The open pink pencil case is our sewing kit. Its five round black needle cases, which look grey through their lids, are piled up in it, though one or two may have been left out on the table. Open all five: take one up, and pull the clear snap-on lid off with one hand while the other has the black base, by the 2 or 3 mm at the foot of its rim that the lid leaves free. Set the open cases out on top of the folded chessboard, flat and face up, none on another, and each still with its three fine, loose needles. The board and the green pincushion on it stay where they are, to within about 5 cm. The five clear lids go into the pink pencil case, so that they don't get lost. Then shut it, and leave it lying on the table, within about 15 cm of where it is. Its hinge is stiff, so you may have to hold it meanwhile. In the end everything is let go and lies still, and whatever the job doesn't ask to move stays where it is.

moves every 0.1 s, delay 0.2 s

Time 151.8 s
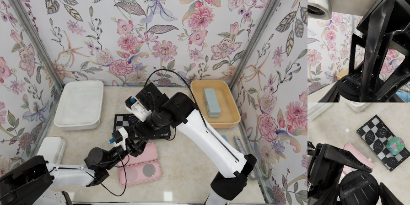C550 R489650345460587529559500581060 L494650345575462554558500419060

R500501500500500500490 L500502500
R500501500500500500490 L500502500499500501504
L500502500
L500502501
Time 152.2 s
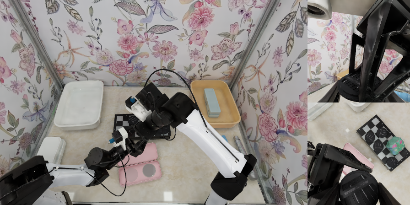C550 R489650345460587529559500581060 L494650345575462554558500419060

L500502501499499500490
L500502501
L500502501500499500504
hold
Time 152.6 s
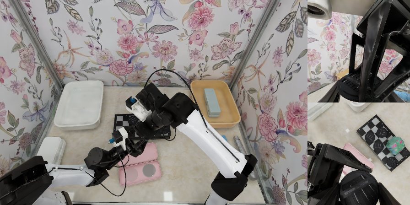C550 R489650345460587529559500580060 L494650344576462553558500418060

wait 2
L500502500500500500490
L500501500500500500523
L500501500500500500523
L500501500500500500516
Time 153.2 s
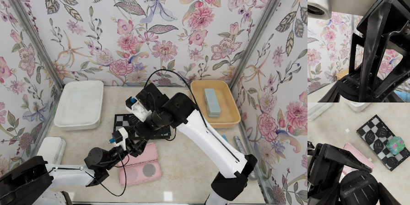C550 R489650345460587529559500580060 L494651345576462554558500418067

hold
hold
L500498499
R501495501 L499504498
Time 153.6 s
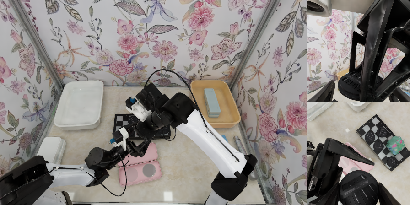C550 R489650345461587529559500581060 L494651345576463554558500419082

R501491502 L498511498
R509490507 L487512493
R516494513 L476507487
R530514525497501498490 L452495489502500497500
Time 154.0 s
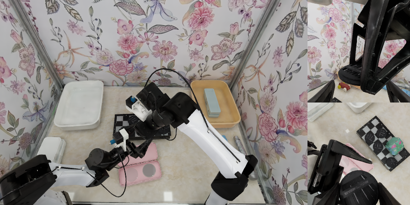C550 R490646345459585532559499581060 L492658344577467555558500419082

R540527533497500498490 L432484495504500495500
R521545538497500499490 L433482506504499495500
R494549540 L449491512502501497500
R459547542502498504490 L475502511498502501500
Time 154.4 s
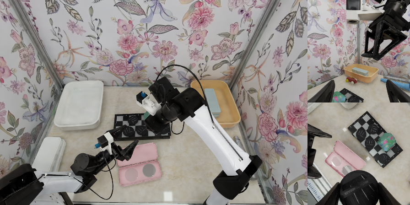C550 R503658356466589529563499577060 L470654346569460560566501425082

R440548546503500505490 L487504506497501501500
R431551549502503504490 L492501501499499500500
R430553548501505504490 L489499502500495500500
R433549549502508504490 L486499505500492500500
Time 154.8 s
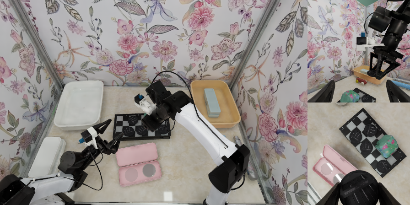C550 R489672366464589529561499579060 L464655349568462562567500426082

R435543551503509505490 L484498507500490500500
R438541548503509504490 L482498509500489500500
R441543545502509503490 L481500511499488500500
R454543535501508502490 L485500509499491500500
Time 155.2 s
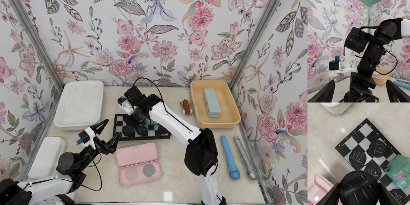C550 R466691382464588531565500576060 L460655351563462568573499432082

R466542526500507501490 L489500506500493501500
R480542517499505500490 L493500503500495501500
R484541516499504500490 L495499502500497501500
R489536513499503500490 L497499501
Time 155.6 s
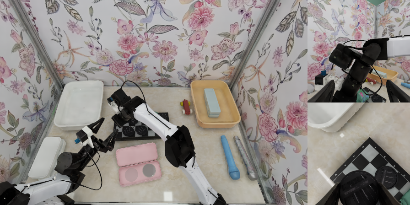C550 R455703389464587534568499573060 L457655353559462572577499436082

R491532511 L498498501
R494526507 L498498501
R495523506 L498498500
R497526504 L498497500
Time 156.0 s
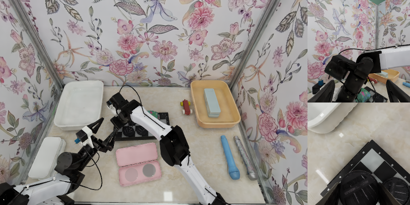C550 R453709391465587534568500573060 L457655353559463572578499437082

R499529502 L498498500
R500524502
R499519502
R499516502
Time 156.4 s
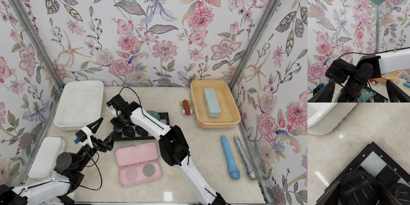C550 R453713392464587534568500573060 L456655353558463573578500438082

R500516501
R501516501
R501517500498502499490
R501517500
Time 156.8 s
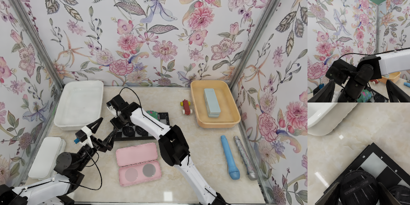C550 R452713392463586535569500573060 L456655353558463573578500438082

R501514499
R501508500
R501502500
R501502499
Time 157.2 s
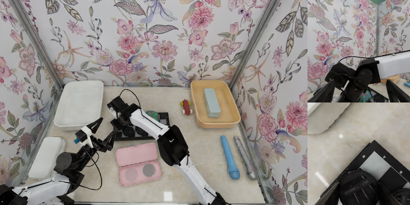C550 R453716392464587535570500572060 L456655353558463573578500438082

R501503499
R501502499
R501502499
R501502498
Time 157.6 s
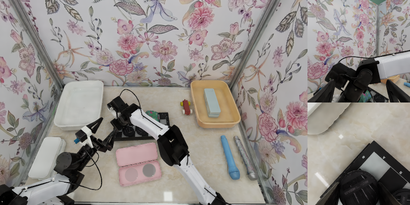C550 R452716393464587535570500572060 L456655353558463573578500438082

R501502498
R501502499
R501502499
R501502499
R501502499499500499514 L506508494497501506479
R501502499499500499513 L510517487493502512479
R502494498499500499509 L520537475486504524460
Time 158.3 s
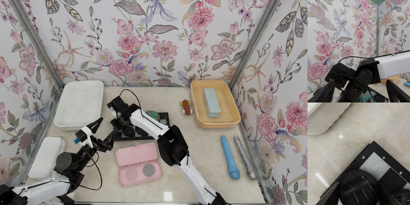C550 R452716393464587535570500572062 L456655353558464573578500438073

R503485499 L529559467478505535460
R507472495 L535582466470505544460
R510459493 L534595469467503551478
R515449487 L529598470467501555491
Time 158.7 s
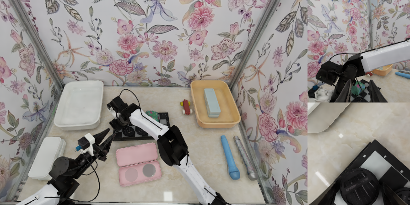C550 R453716391466588533570500572071 L464659340570480569571510430016

R521437481503500503500 L522595467470500556500
R524434479500508502500 L516587465473499555500
R522434482498515501500 L513579464475499552500
R523447482495522499500 L510570464479498544500
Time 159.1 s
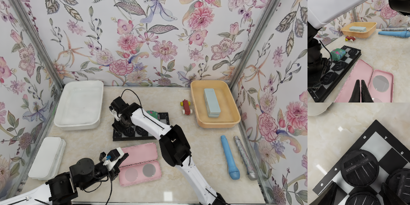C550 R460712385472592528571500571071 L478685327571540558554521419003

R528461475490526496500 L510562465483497536500
R533470469487528493500 L507552470489496523500
R534471468487529493500 L508542477494495512500
R532476471487529493500 L504533490498495504500
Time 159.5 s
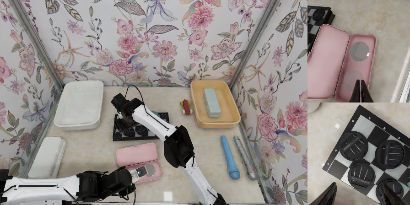C550 R467705379483596523585502553071 L484709314546578543540525412003

R531485471486530491500 L504528500500495499500
R527496474486522492500 L502525506501496497500
R525511475485515493500 L501523507501497497500
R520526478484508494500 L503513506502497497500
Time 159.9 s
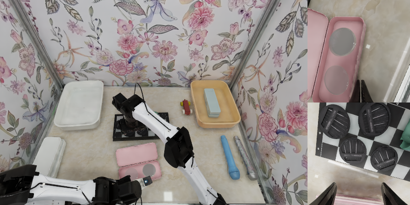C550 R475703371497599511596500528071 L484721311540582542540525412003

R512530482484505496500 L504505504502498497500
R505523492489503500500 L503500503502499498500
R503523495492502501500 L500501502
R503518496494502501500 L498502502
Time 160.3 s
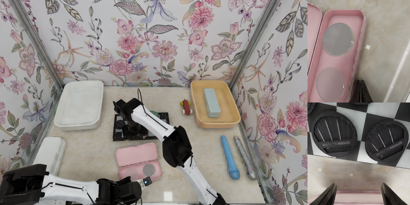C550 R479715365504600496597497523071 L485723312542580542542524412003

R500514498496501502500 L498503502
R498506502498501503500 L497503501
R499500502 L497503501
R499496503 L498502500
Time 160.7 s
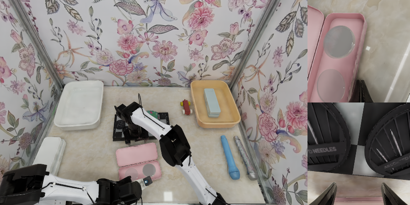C550 R480721364505599491597497523071 L485723312542580543542525413003

R500494503
R501494502
R501494502
R501494502
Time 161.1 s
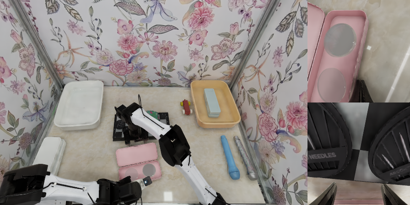C550 R480721364504599490597498523071 L485723313541580544543526413003

R500493502
R499493501
R499493501
R499494500
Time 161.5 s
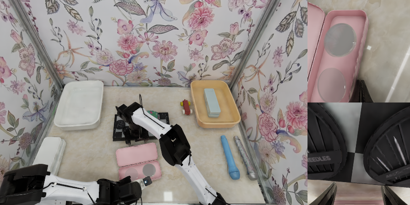C550 R480721364504599489598499522071 L485723313541580544543526413003

R499494501
R499494501
R501494494
R502494487
R503490482504500501500
R500486484508500503500
R496483486512500504500
R494482488514499504500
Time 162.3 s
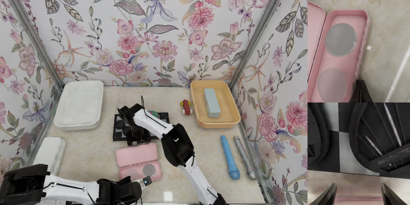C550 R483720360504599490598498521071 L485724313541580544543525413003

R495485486514499503500
R496488483514500503500
R499488475515500502500 L499499502
R501488467516500502500 L499499503
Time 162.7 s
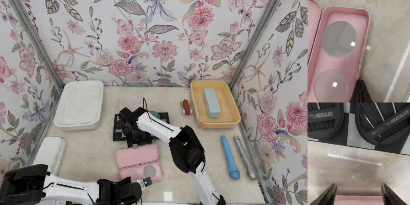C550 R483712358498600509598500521071 L485724312542580542542524412003

R503490460515500502500 L499499503
R504493459514500502500 L499499503
R503495470515501502500 L487498500
R502496480517502502500 L476496498
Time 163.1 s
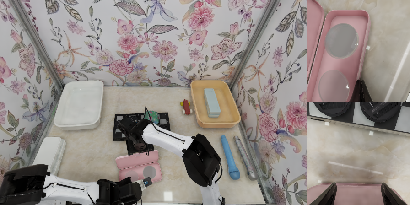C550 R485707345494597523597501523071 L485724312542580543542525413003

R500495493519502503500 L459491494499496499500
R499494501520502503500 L450485492498494499500
R498493506522503504500 L445480492497491499500
R498492507523503504500 L442480492495489500500
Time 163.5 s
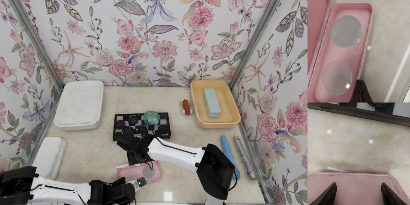C550 R486706340491592538597500524071 L474719311543578546547524415003

R497491507523502505500 L441480496492485500510
R497491506523502505500 L440481499489481501510
R497493504520502505500 L443480509488479501521
R497495501518503504500 L450473517487478500516
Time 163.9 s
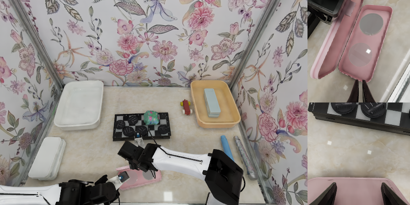C550 R486704340488583554597499524071 L458709313541576551563517425015

R499500496513503503500 L458466531486477496538
R501505490509502502500 L465462540485479494530
R504517479506502501500 L478467534487488493529
R507527468504502501500 L494474524489498493514
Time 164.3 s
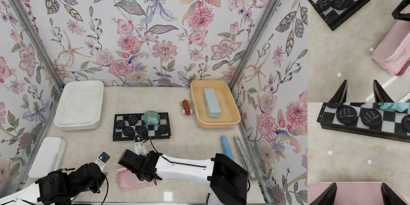C550 R486704338486576563597499523071 L440697330521579558589508456059

R508535467499502499500 L509485506492508493508
R508537473495503498500 L514490497495510493500
R505528486492504499500 L515492492497510494500
R503528490489503497500 L513492493498508495500
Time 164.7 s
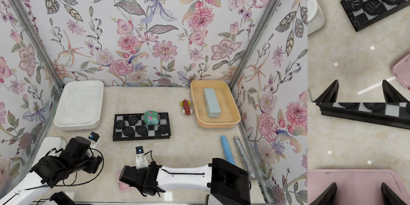C550 R488711329486577563597499524071 L437695335519583552592504460070

R503528492490502497500 L512491494499507495500
R502528493492501497500 L511490495500507495500
R502524495494501498500 L510492496500506495500
R502520496496501498500 L507495497500504497500
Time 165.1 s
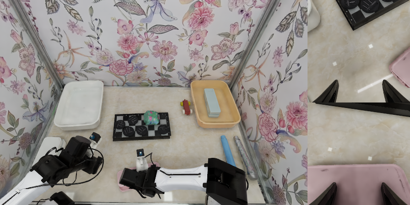C550 R488715327487581558597499523071 L439694334523583550590502457070

R502517496497501499500 L504498498
R503516496497501498500 L502499499
R503516496497501498500
R503516496497501498500
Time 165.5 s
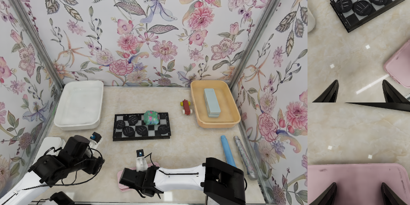C550 R488716327487581557597499523071 L440693333527583549589499454070

R503514497498501498500
R503509498
R503507498
R503507498
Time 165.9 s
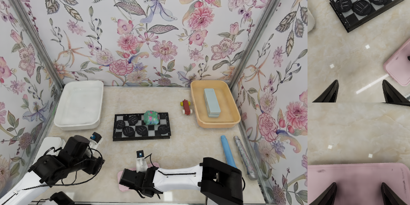C550 R488718327487582556597500522071 L440693333527583549589499454070

R503507498
R503507498
R503507498
R503507498
R503507498
R503507498
R503507498
R503507498
R503496498
R503485498
R515464500499498498505
R525443503500497499505
R546437509502492501500
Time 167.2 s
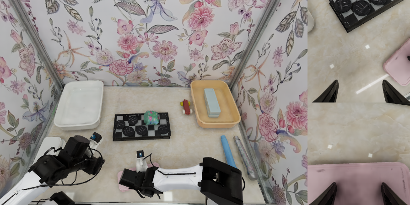C550 R491717326490584553597498523075 L441693333527583549588499453070

R560440514504487503500
R574456514504484500500
R578469511504481496500
R569474509504479495500
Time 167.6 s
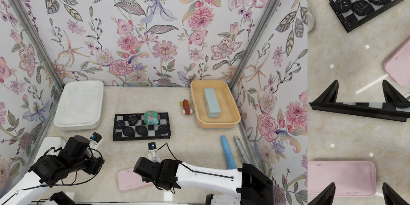C550 R507701329482583553596504526076 L441693333527583549589499454070

R561475506504477496500
R543480502503478496505
R527486498503480496505
R508491495502482496500
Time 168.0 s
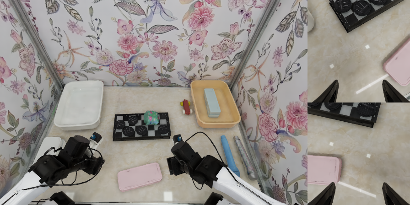C550 R531695334478582553594503533078 L441693333527583549589499454070

R500492496503486498500
R497491498504491499500
R499489501505495500500
R500489503506497500500
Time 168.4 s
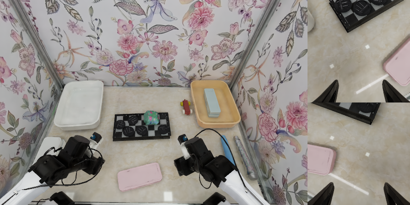C550 R533695332474584547589502546080 L441693333527583549589499454070

R500489503506497500500
R500489503505498500500
R500491503504499500500
R500493504503500500500
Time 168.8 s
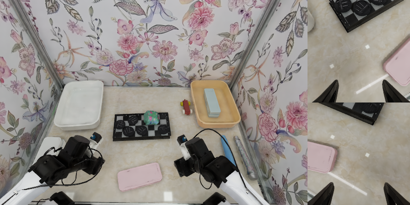C550 R533694332473583548587500548080 L441693333527583549589499454070

R499493503
R499494503
R500495502
R501498502
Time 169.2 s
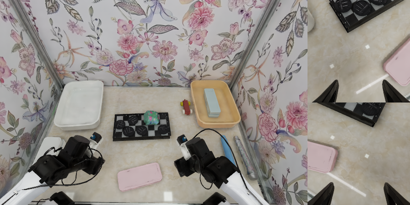C550 R533693332472583549587500549080 L441693333527583549589499454070

hold
hold
hold
hold
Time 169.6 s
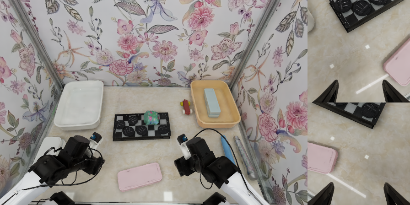C550 R533693333473582550587500549080 L441693333527583549589499454070

hold
hold
hold
hold
